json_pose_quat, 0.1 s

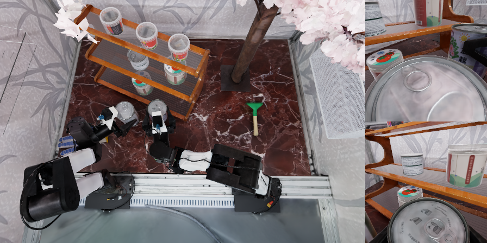R 275 98 158, 99 16 -2, 16 -99 -3, 74. L 276 226 114, 64 -75 -17, -76 -65 -3, 73. Camera 20 -3 855, 29 1 -96, 1 -100 0
{"right": {"position": [0.275, 0.098, 0.158], "rotation": [0.068, -0.711, -0.046, -0.698], "gripper": 0.074}, "left": {"position": [0.276, 0.226, 0.114], "rotation": [0.259, 0.691, -0.329, 0.589], "gripper": 0.073}}

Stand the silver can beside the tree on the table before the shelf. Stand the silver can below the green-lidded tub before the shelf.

{"right": {"position": [0.257, 0.100, 0.134], "rotation": [0.108, -0.691, -0.065, -0.712], "gripper": 0.034}, "left": {"position": [0.270, 0.218, 0.101], "rotation": [0.267, 0.669, -0.353, 0.597], "gripper": 0.032}}
